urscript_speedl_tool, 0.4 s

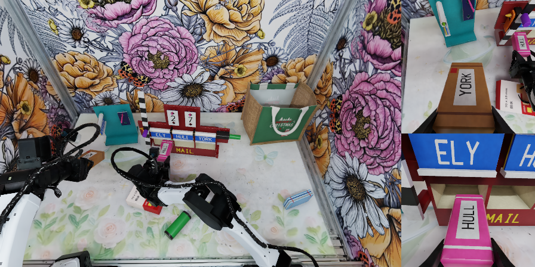R -154 816 560, 16 21 96, 99 -3 -16, 48. L -381 643 419, 11 71 69, 99 0 -16, 56. Camera 885, 1 76 65, 100 -1 0

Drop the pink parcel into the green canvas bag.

speedl(in_tool([-0.036, -0.031, -0.110, 0.34, -0.12, -0.54]), a=5) # right
rq_move(155) # right
speedl(in_tool([0.000, 0.000, 0.000, 0.00, 0.00, 0.00]), a=5) # left
rq_move(134) # left
